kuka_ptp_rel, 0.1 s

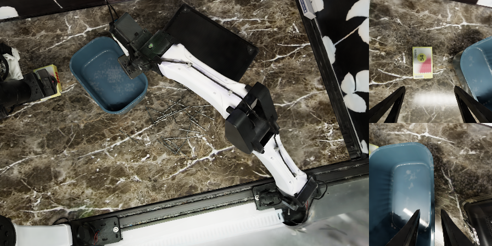R joints 38 142 130 -48 -3 12, 469 76 75, 36 35 -86, 48 -86 -15, 40. L joints 8 103 77 -36 6 0, 436 345 107, 47 -4 -88, 9 -99 10, 92. Camera 126 -9 747, 19 -5 -98, -20 -98 1

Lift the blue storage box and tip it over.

R: PTP_REL {A1 0.01, A2 -0.02, A3 -0.48, A4 0.44, A5 0.00, A6 0.01}
R: GRIP(40.1)
L: PTP_REL {A1 0.16, A2 -2.23, A3 -2.17, A4 0.89, A5 1.06, A6 -0.43}
L: GRIP(91.9)
